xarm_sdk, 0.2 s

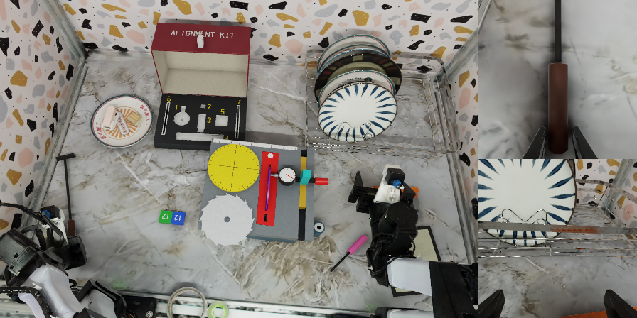R 351 -310 88, 96 -9 -26, -8 -100 5, 93. L 133 437 16, 44 18 -88, 35 -94 -1, 26. Camera -7 22 887, 43 2 -90, 8 -100 1
right.set_servo_cartesian([350.6, -309.7, 87.8, 168.3, -74.3, 6.7])
right.set_gripper_position(850)
left.set_servo_cartesian([133.3, 437.4, 16.5, -179.4, -28.4, 20.4])
left.set_gripper_position(238)

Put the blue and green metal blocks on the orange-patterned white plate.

right.set_servo_cartesian([350.7, -309.7, 88.0, 168.7, -74.4, 6.3])
left.set_servo_cartesian([132.6, 436.1, 18.8, -179.7, -28.4, 20.3])
left.set_gripper_position(236)
